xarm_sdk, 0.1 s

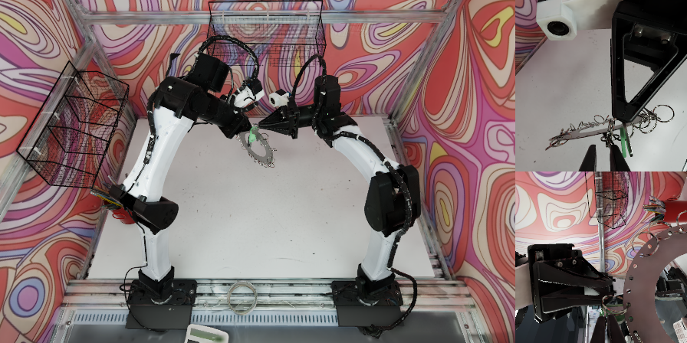R 360 -1 364, -22 98 -2, -3 -3 -100, 1. L 351 46 369, 35 -53 -77, -84 -55 0, 10. Camera -184 -1 937, 56 2 -83, 1 -100 -2
right.set_servo_cartesian([360.0, -1.4, 363.9, -91.4, 2.3, 12.4])
right.set_gripper_position(14)
left.set_servo_cartesian([351.2, 45.5, 369.5, 180.0, -39.6, -56.7])
left.set_gripper_position(99)

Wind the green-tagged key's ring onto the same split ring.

right.set_servo_cartesian([360.0, -1.4, 363.7, -91.4, 2.4, 12.4])
right.set_gripper_position(0)
left.set_servo_cartesian([348.4, 46.4, 367.7, 179.3, -39.2, -56.3])
left.set_gripper_position(96)
